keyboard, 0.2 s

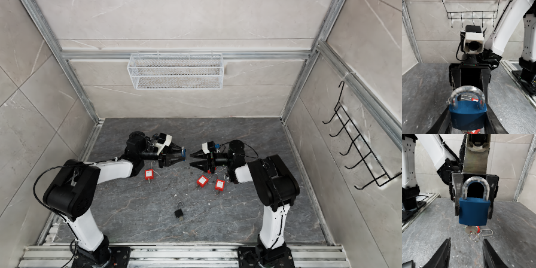R -34 693 446, -100 -1 -3, -3 -4 100, 35. L -77 662 453, 100 5 -1, -1 -1 -100, 38. Camera 880, 0 76 65, 100 0 0

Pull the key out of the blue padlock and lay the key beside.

R> a2 L> x38
